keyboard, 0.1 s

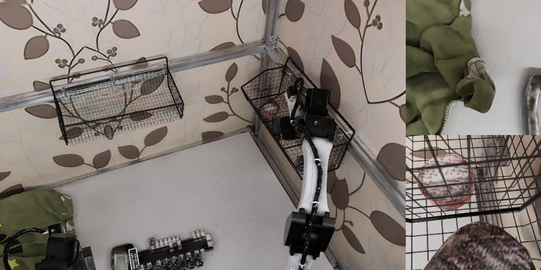R 246 829 784, -16 69 70, 98 2 20, 93. L -378 992 431, -21 80 57, 94 1 33, 93. Camera 1162, -1 74 67, 100 1 0

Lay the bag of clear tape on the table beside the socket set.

-
